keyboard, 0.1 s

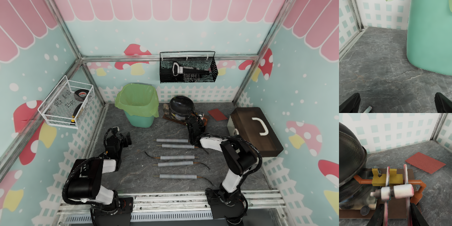R 218 789 569, 35 38 86, 93 -3 -37, 31. L -309 816 474, -12 34 93, 99 -4 15, 95. Camera 908, 1 77 63, 100 -2 0

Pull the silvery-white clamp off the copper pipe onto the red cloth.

R> x31
